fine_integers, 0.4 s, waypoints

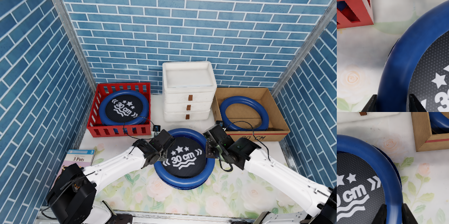R 291 -126 179, 53 -1 -85, -1 -100 0, 17. L 289 127 116, 49 -1 -87, -1 -100 1, 36. Camera -76 72 885, 62 1 -79, 5 -100 3
29057,-12646,17862,30101,-160,8708,1710,28867,12715,11606,30289,-108,7986,3623

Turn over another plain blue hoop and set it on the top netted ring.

28641,-12496,16608,30646,-3,6951,1622,29719,12460,9373,30131,-198,8112,2646
